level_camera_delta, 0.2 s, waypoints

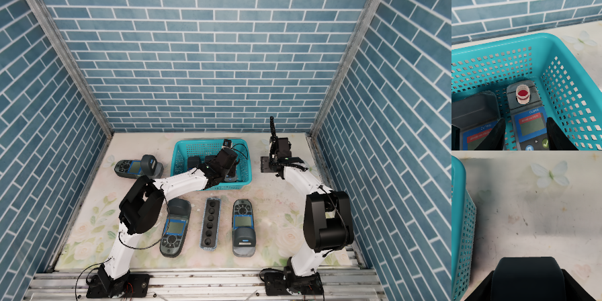R 208 768 573, -2 78 62, 100 0 4, 65. L 19 776 592, 21 58 79, 97 -2 -24, 46. Camera 890, 1 76 64, 100 -1 0

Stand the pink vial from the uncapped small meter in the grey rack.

R499492500503499501489 L498506499499499502499
